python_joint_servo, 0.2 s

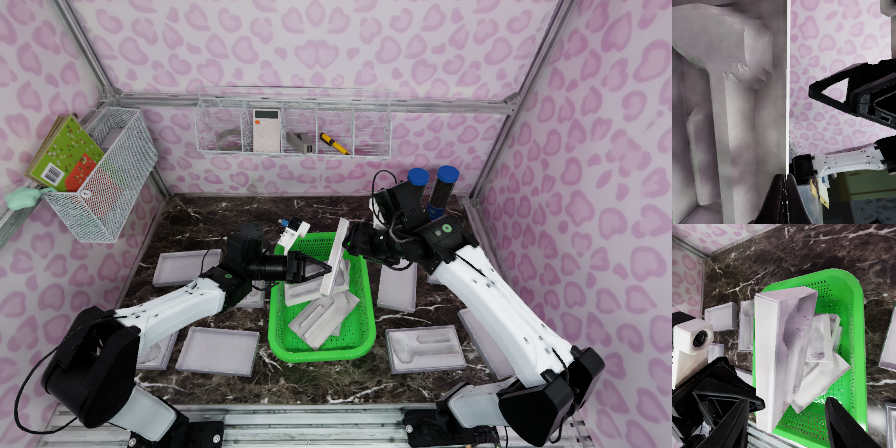R joints 28 79 87 -57 -10 39, 305 -104 302, 48 44 -75, 2 -87 -50, 53. L joints -32 91 55 20 55 -49, 284 -35 250, 3 -99 -16, -46 -16 87, 2. Camera -109 -32 876, 64 -4 -77, -5 -100 1
right.servo_j([0.490, 1.379, 1.517, -0.995, -0.168, 0.675])
right.gripper.move(0.053)
left.servo_j([-0.552, 1.589, 0.959, 0.342, 0.958, -0.848])
left.gripper.move(0.002)

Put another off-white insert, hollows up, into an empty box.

right.servo_j([0.516, 1.398, 1.534, -0.941, -0.168, 0.725])
right.gripper.move(0.054)
left.servo_j([-0.539, 1.609, 0.954, 0.527, 0.950, -1.030])
left.gripper.move(0.000)
